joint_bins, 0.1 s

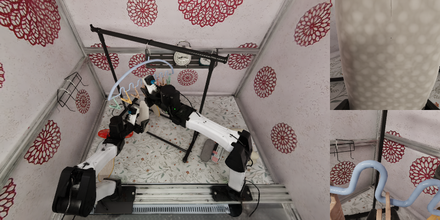R joints 50 109 105 2 7 -6, 387 149 416, 72 70 -3, 69 -71 13, 15. L joints -7 70 31 24 29 5, 358 178 216, 78 -59 -22, -60 -80 4, 71. Camera -121 49 865, 64 0 -77, -1 -100 0

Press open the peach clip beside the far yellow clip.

129 128 128 128 129 128 120 130 127 132 107 121 127 181
